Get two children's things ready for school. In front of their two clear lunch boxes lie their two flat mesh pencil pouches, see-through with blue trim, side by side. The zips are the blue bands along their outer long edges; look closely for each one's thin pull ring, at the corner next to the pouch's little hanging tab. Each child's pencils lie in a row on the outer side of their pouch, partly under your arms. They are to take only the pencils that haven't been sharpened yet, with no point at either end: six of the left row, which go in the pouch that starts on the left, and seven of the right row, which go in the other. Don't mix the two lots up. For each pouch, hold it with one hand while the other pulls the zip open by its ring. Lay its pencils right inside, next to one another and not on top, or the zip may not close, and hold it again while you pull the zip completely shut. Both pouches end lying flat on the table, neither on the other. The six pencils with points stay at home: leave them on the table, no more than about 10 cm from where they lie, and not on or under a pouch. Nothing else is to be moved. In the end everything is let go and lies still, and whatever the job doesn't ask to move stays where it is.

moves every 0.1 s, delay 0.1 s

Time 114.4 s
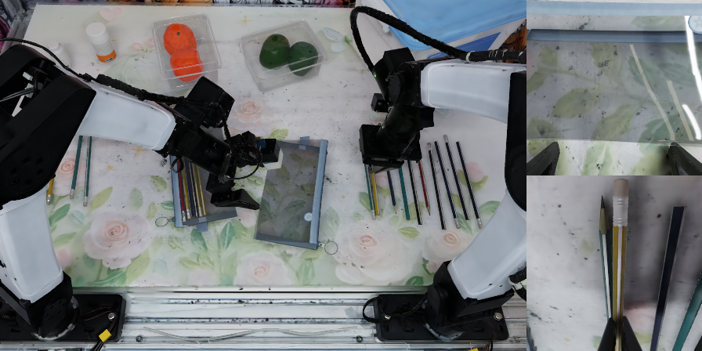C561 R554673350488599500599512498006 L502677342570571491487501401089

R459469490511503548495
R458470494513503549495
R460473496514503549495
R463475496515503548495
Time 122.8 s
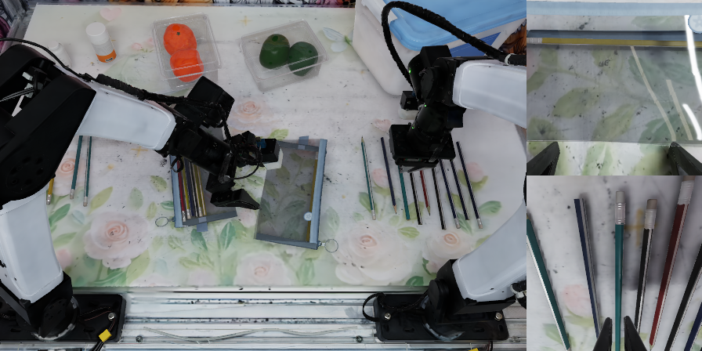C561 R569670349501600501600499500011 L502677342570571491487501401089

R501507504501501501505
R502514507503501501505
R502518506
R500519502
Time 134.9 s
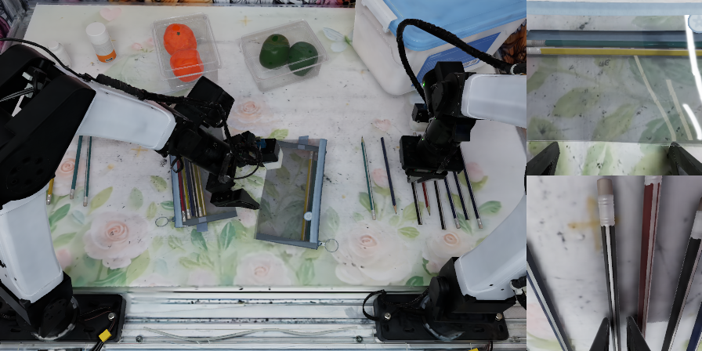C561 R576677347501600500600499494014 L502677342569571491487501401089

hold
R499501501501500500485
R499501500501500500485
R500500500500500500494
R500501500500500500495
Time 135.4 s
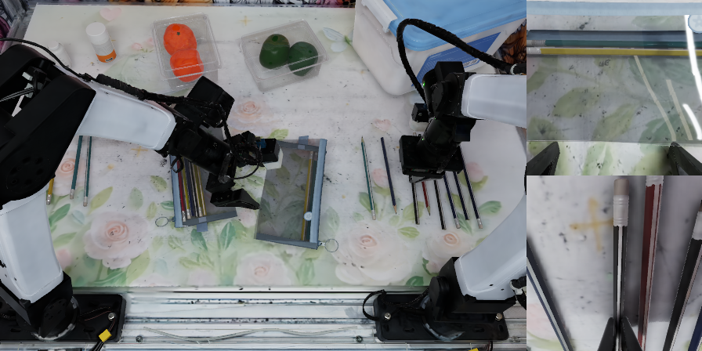C561 R575677347501600500600499494006 L502677342569571491487501401089

R500500500500500500495
R496489496499500502495
R493479492497500504495
R477473495500501515495
R463469499505502526495
R448467503509503537495
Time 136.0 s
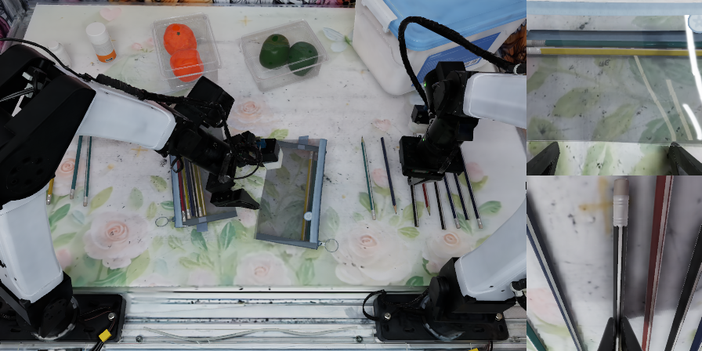C561 R573675345495600498600505494006 L502677342569571491487501401089

R439466501510503544495
R437471497510502547495
R437473498511502549495
R438477499512502548495
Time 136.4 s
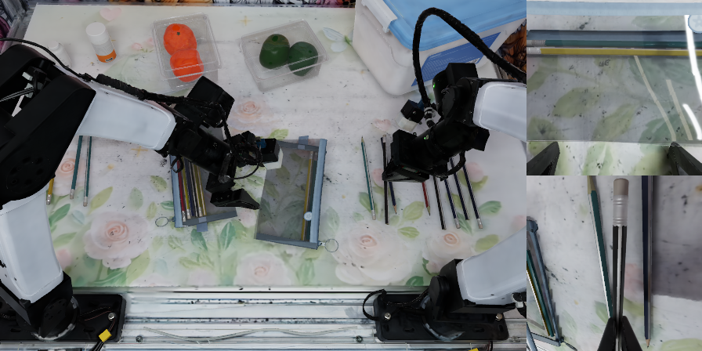C561 R558669343458591505590542492006 L502677342569571491487501401089

R439478501512501547495
R449483502511501539495
R458486505511501532495
R463493511509501520495
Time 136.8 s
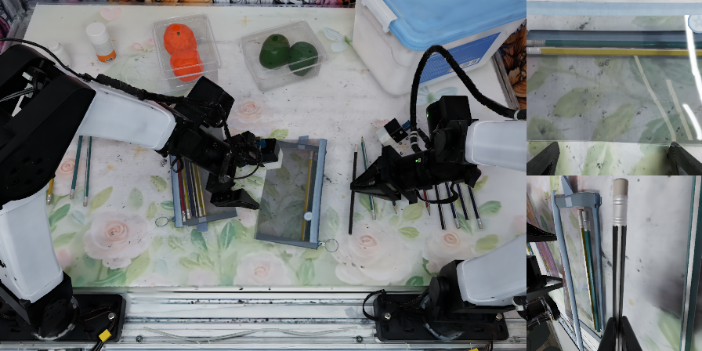C561 R543669338427568511567574490006 L502677342569571491487501401089

R464500515507501511495
R466503515505500506495
R470503512505500505495
R480504509504500503495
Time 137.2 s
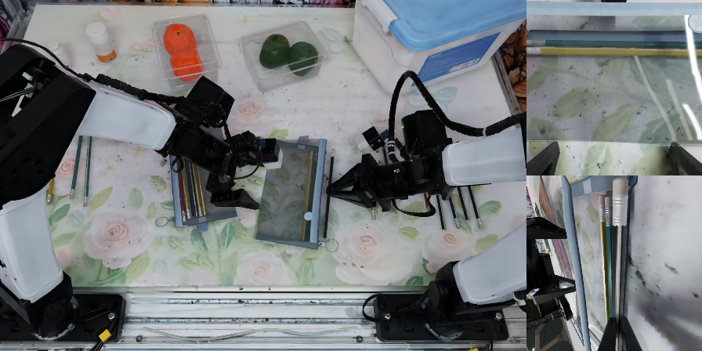C561 R533672338420559512559581491006 L502677342569571491487501401089

R487505506503499502495
R493503506
R497501504502499501495
R498499503
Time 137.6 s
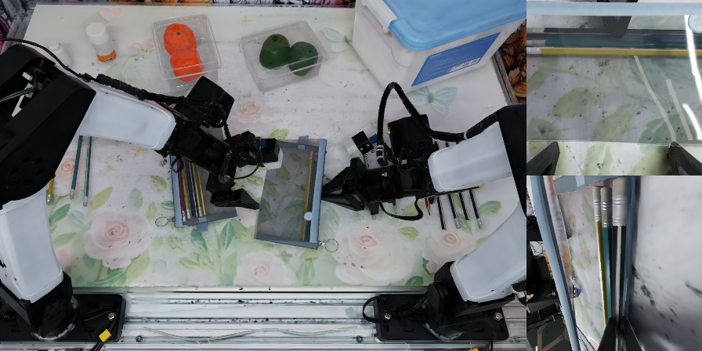C561 R529675337420558511558581491006 L502677342569571491487501401089

R498498503
R498498503
R498498503
R498498503
R498498503
R498498503
R498498503
R498498503
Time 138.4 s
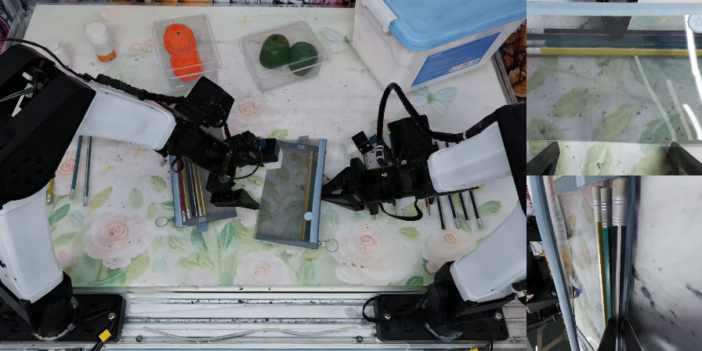C561 R529675337419558511557582491006 L502677342569571491487501401089

R499498503
R499498503
R499498502
R499499502
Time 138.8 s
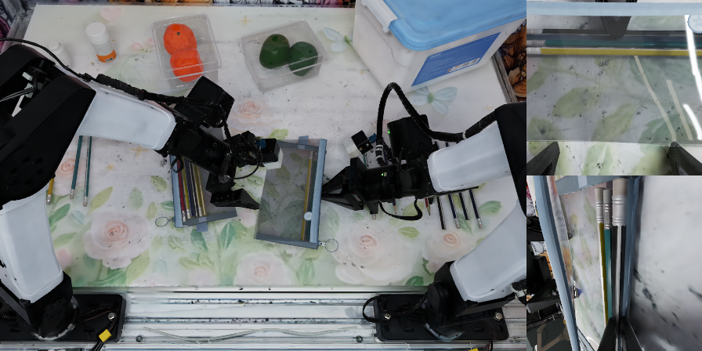C561 R529675338419558511557582492006 L502677342569571491487501401089

hold
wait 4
R497500502501501500495
R493501504501502500495
R491501502
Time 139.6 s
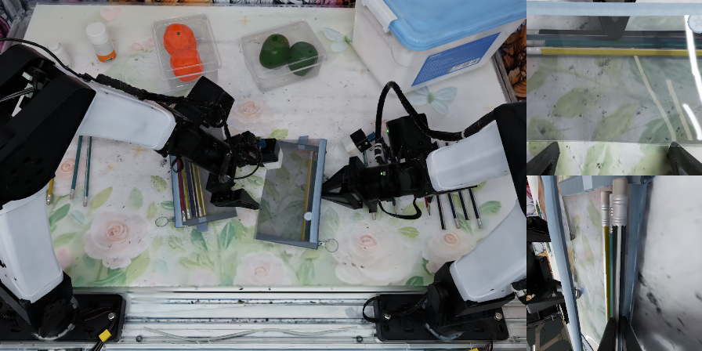C561 R528675338419557512557582494006 L502677342569571491487501401089

R491502500
R496504495496502499495
R500507491494501498495
R506507490494501496495
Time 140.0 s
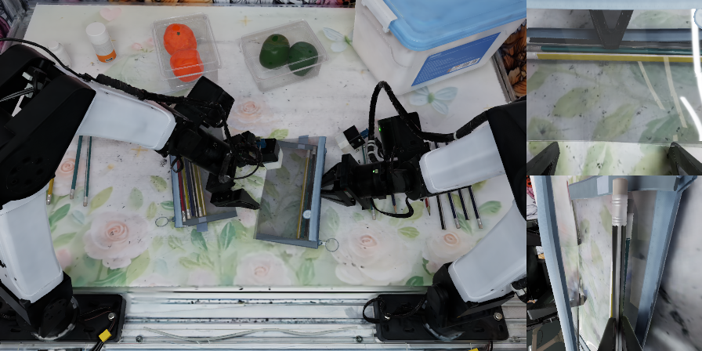C561 R525675339419557513557582496006 L502677342569571491487501401089

R510505489493501494495
R507502493495501494495
R504499496498501495495
R503499497499501497495
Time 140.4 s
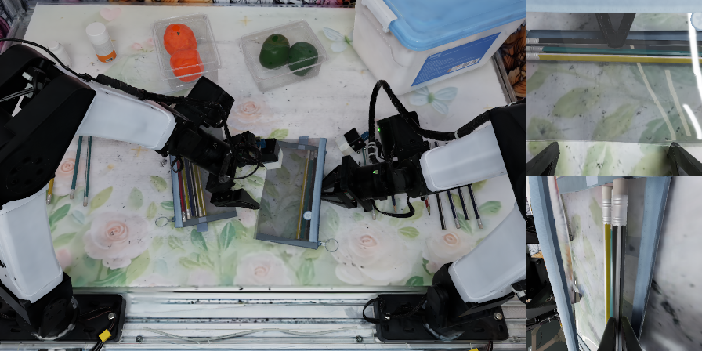C561 R526675338421560511560580493006 L502677342569571491487501401089

R502499498
R502499498
R502498498
R502498498
R502498498
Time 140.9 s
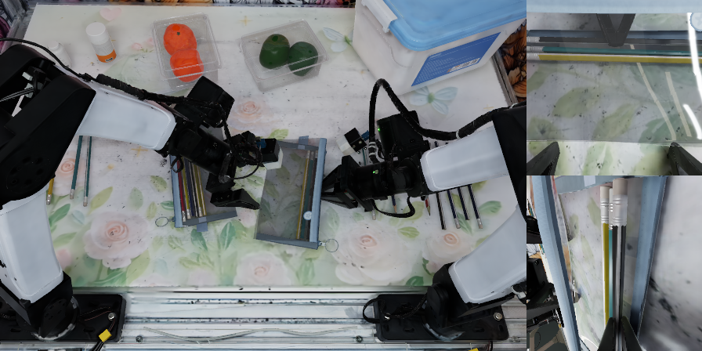C561 R527675338422562511561579492006 L502677342569571491487501401089

R501499499
hold
hold
hold
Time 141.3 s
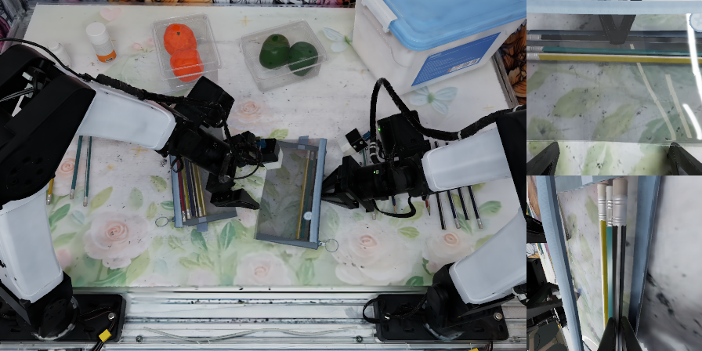C561 R527675338423562511562578492006 L502677342569571491487501401089

hold
R501501498499500499514
R502503497498500497505
R506503494497499495500
R510507490495499492500
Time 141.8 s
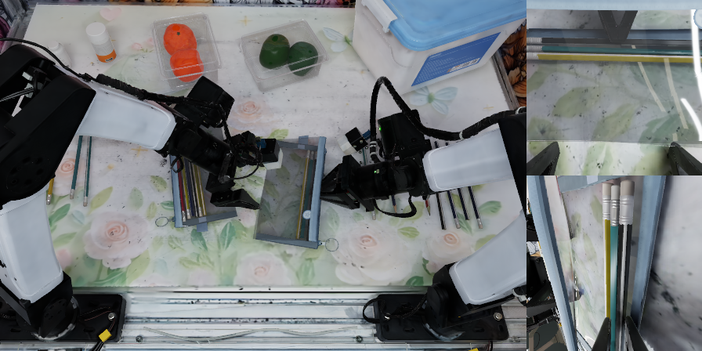C561 R527675338423563511562578492012 L502677342569571492487501401089

R518501487494498492500
R527497484493498492500
R536490484494498488500
R542486485496497485500
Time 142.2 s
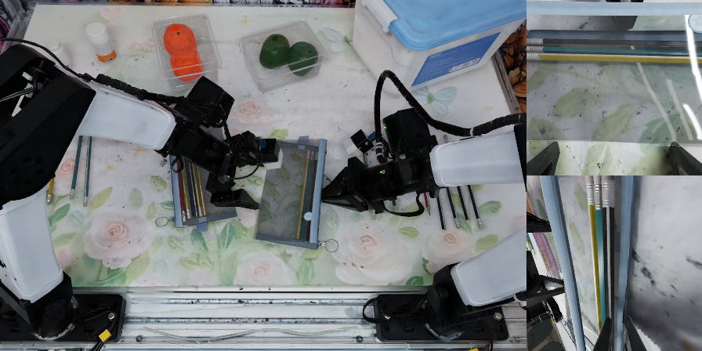C561 R532674335427568508568573491011 L502677342569571491487501401089

R552489488495495478500
R561495491493493472500
R569501495492493467500
R573503496491493465500
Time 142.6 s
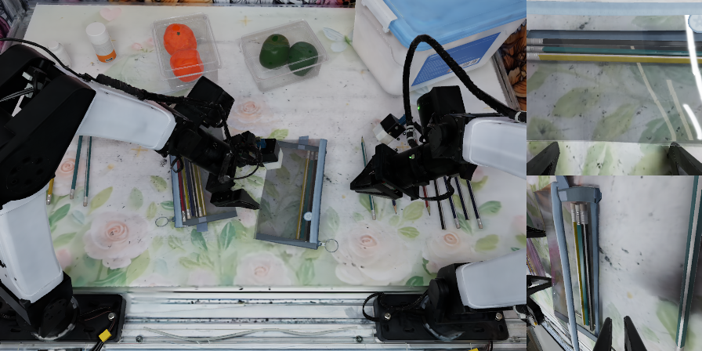C561 R547667338443581509581558493011 L502677342569571491487501401089

R576508497491494464500
R577510500491495463500
R576511503492496464500
R575511507493496465500
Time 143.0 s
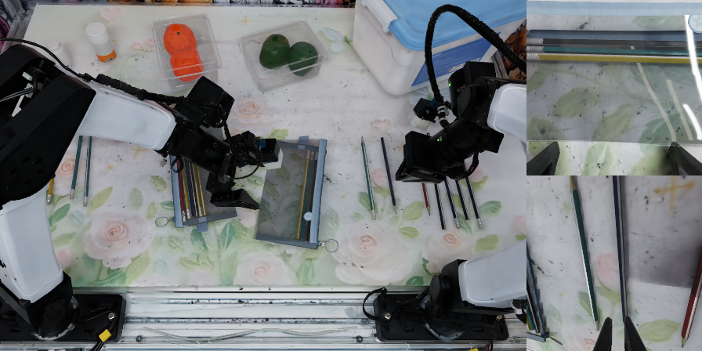C561 R568667343473596507596527495011 L502677342569571491487501401089

R559511504493498474500
R543511501493500482500
R525508498495501490500
R514506498496501494500
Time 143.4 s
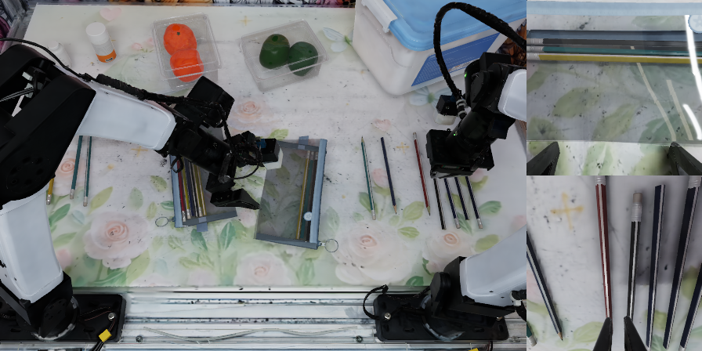C561 R584669345497600503600503496011 L502677342569571491487501401089

R508504498497501497500
R506504499497501498500
R505504499497501499500
R504504499497501499500
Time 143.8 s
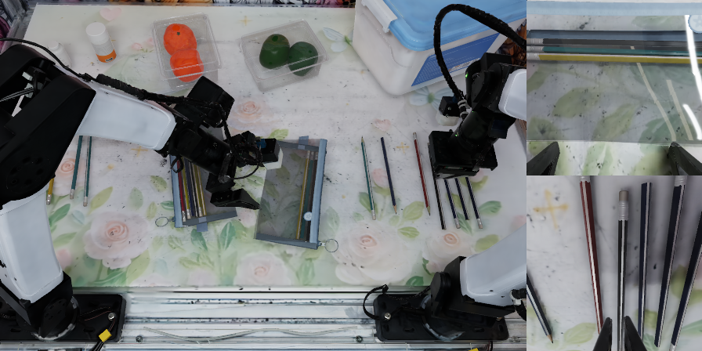C561 R585669345500600502600500497011 L502677342569571491487501401089

R503504498
R502503498
R501501499
hold
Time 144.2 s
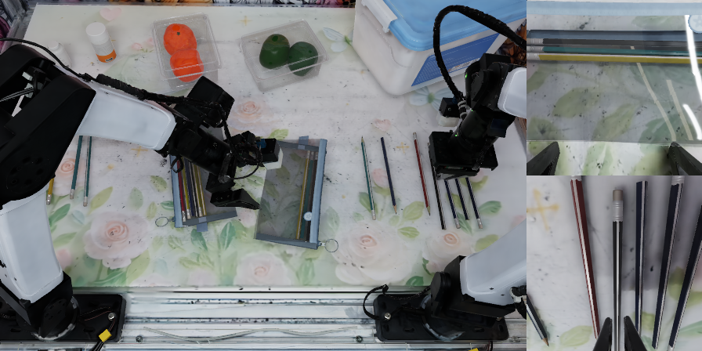C561 R586670345501600501600499496011 L502677342569571491487501401089

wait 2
R500507503502500500505
R501513507503500500505
R500518505
R499521499
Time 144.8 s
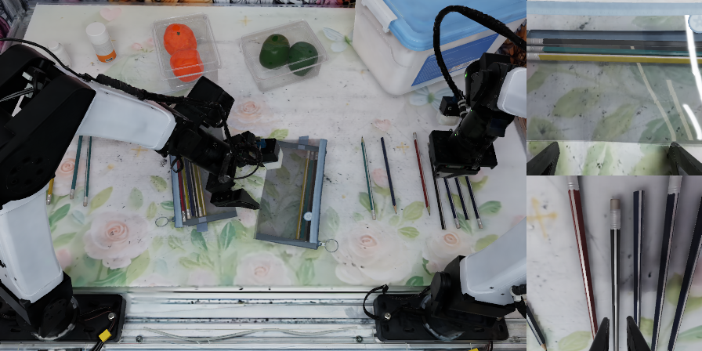C561 R587672347502600502600499496015 L502677342569571491487501401089

R498518493498500501500
R497514491497500501500
R498510493
R498507493
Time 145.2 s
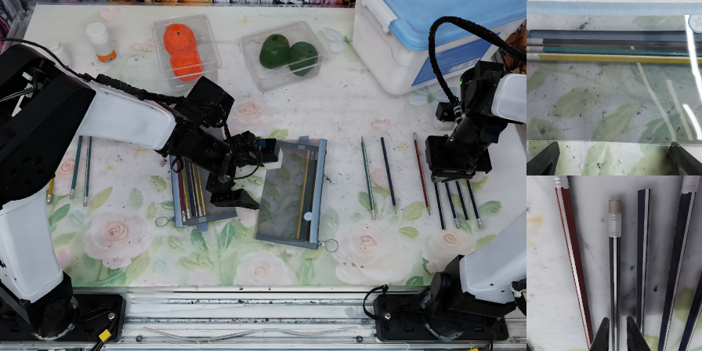C561 R587676347501600502600499496015 L502677342569571491487501401089

R498506493
R498506493
R498506492
R498506492
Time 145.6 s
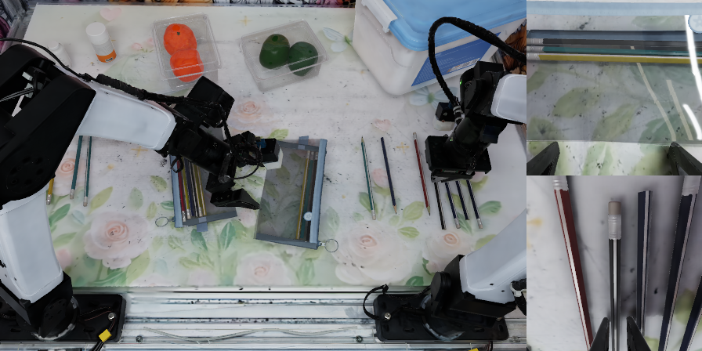C561 R587676347502600502600499496015 L502677342569571491487501401089

R498504493
R498502497
hold
hold
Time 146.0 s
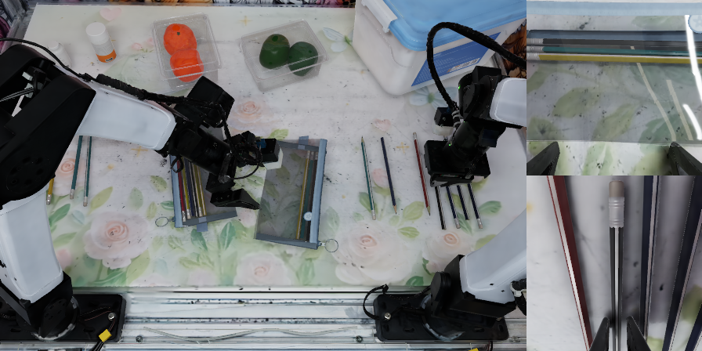C561 R587677345501600500600499496015 L502677342569571491487501401089

R499500499500500500485
R499500499500500500485
R500500499500500500495
R500500499500500500495
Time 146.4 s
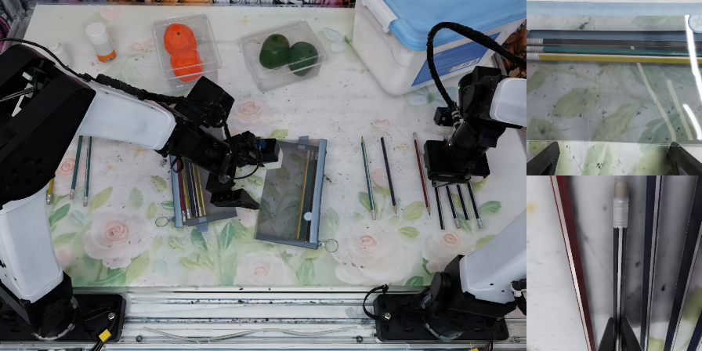C561 R586677345501600500600499496006 L502677342569571491487501401089

R500500499500500500495
R496489496498501502495
R491478492497501505495
R472473494500502516495
R455470499504503526495
R437468505509504537495
R426468507511505544495
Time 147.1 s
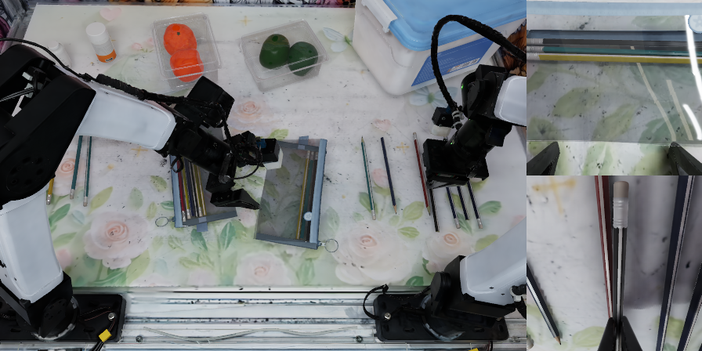C561 R580673343487599500599512494006 L502677342569571491487501401089

R419471507511505547495
R417474506511504549495
R419478506511504548495
R422479506512504548495
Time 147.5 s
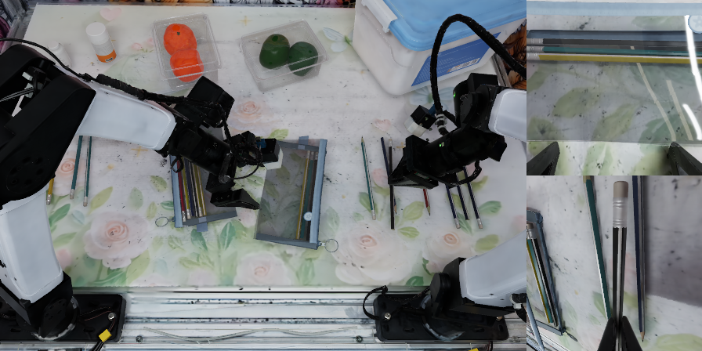C561 R559669341449586507585551492006 L502677342569571491487501401089

R434482506511503541495
R445485508510503534495
R456490516510502521495
R461497520508502511495
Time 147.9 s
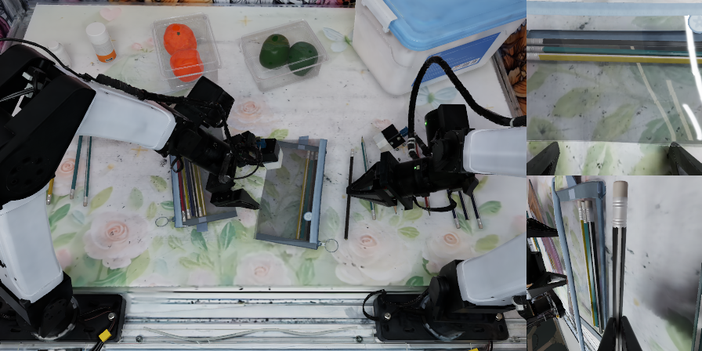C561 R541671337424564512563577490006 L502677342569571491487501401089

R466500519507501507495
R470502515505500505495
R479504510504500504495
R485504507503499503495
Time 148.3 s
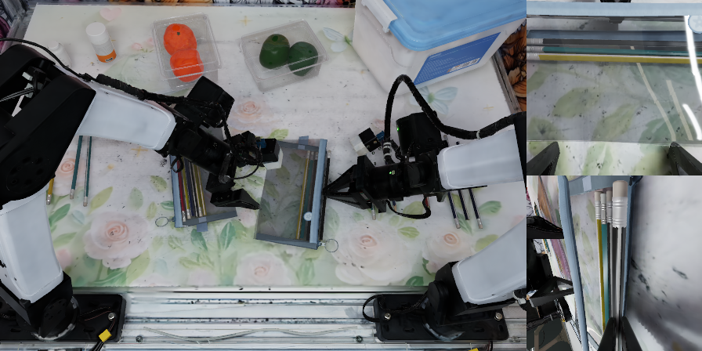C561 R531673337420559512559580492006 L502677342569571491487501401089

R492502506502500502495
R496500504
R497497505502499502495
R497497505502499501495
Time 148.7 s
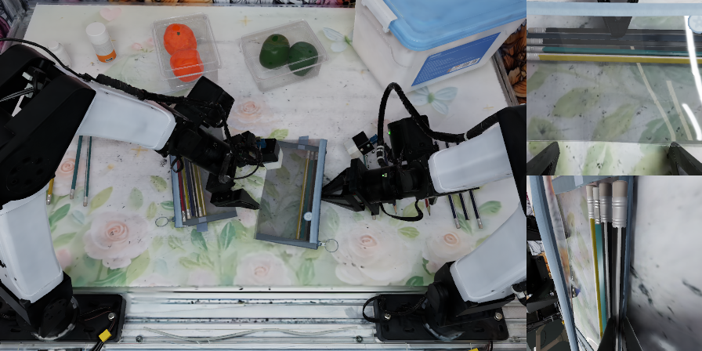C561 R530675337420559511558581491006 L502677342569571491487501401089

R497497504
R497497505
R497497505
R497497505
R497497505
R497497504
R498498504
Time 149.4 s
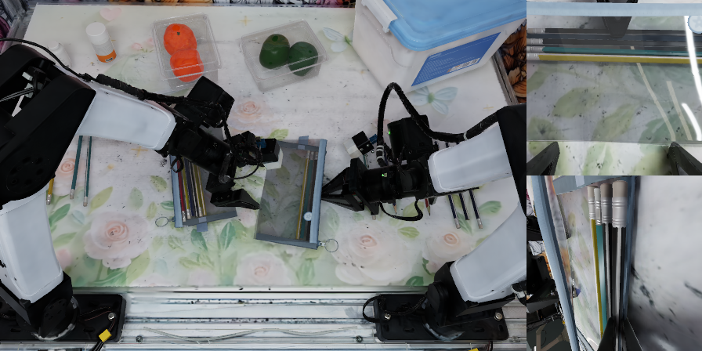C561 R529675337420558511558581491006 L502677342569571491487501401089

R499498503
R499498503
R499498502
R499498502
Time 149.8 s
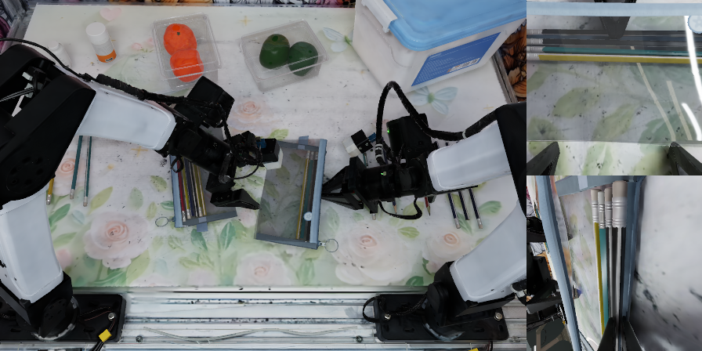C561 R529675338419558511558581492006 L502677342569571491487501401089

R500499501
hold
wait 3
R497500502501501500495
R493501503
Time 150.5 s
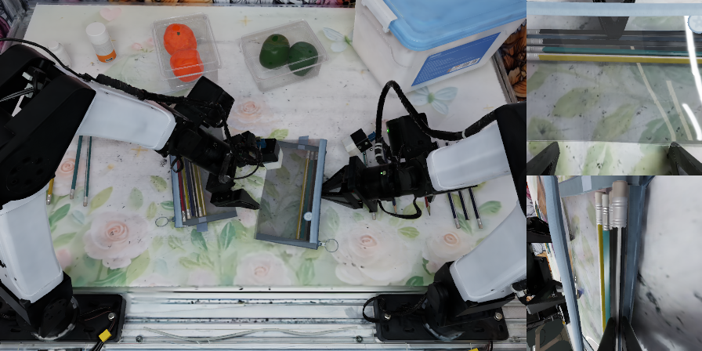C561 R529675338419558512558581493006 L502677342569571491487501401089

R491501502
R491502499
R496505496497501499495
R499508492495500498495
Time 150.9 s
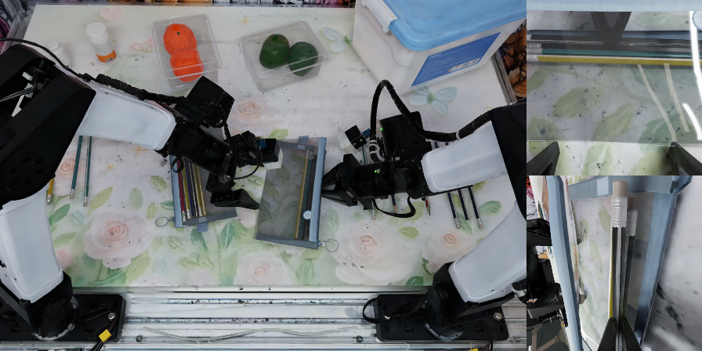C561 R526674339419558513558582495006 L502677342569571491487501401089

R505507490495500496495
R508505490494501494495
R506501493496500495495
R503498497499500496495
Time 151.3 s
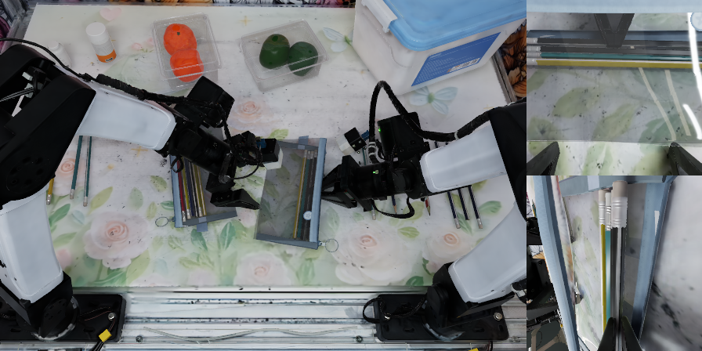C561 R526675338421560511560580493006 L502677342569571491487501401089

R502498498
R501498499
R501498499
R500498499
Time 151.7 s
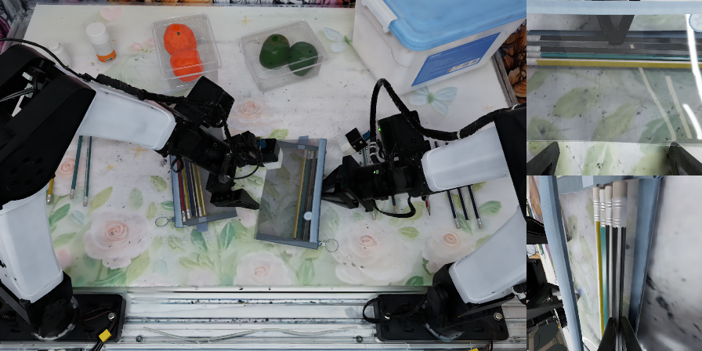C561 R527675338422562511561579492006 L502677342569571491487501401089

R500498499
R500498499
hold
hold
hold
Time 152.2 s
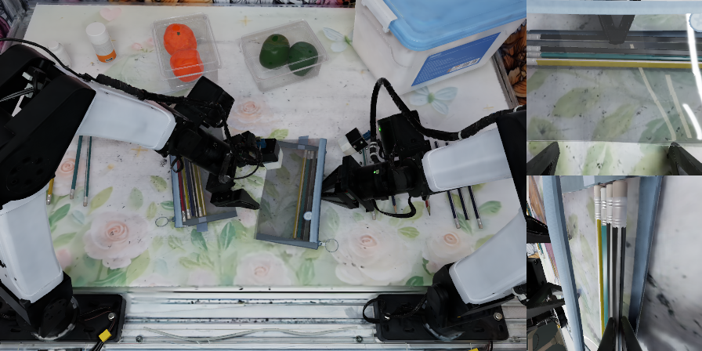C561 R527675338423562511562578493006 L502677342569571491487501401089

hold
hold
R501501499499500499514
R502503497498500497505
